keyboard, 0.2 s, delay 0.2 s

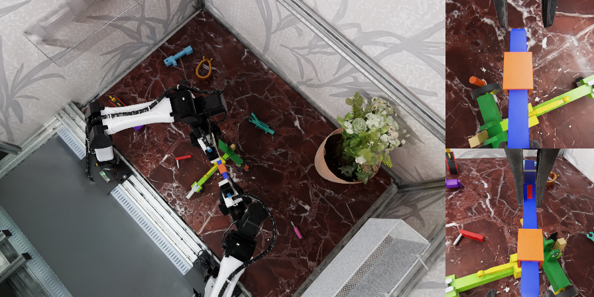R 12 972 94, -36 40 84, 90 -10 43, 31. L -29 966 201, 35 76 -54, -91 13 -40, 14. Camera 1166, 0 98 21, 100 0 0

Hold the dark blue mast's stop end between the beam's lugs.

R> a2 f1 w3 x1 L> x14
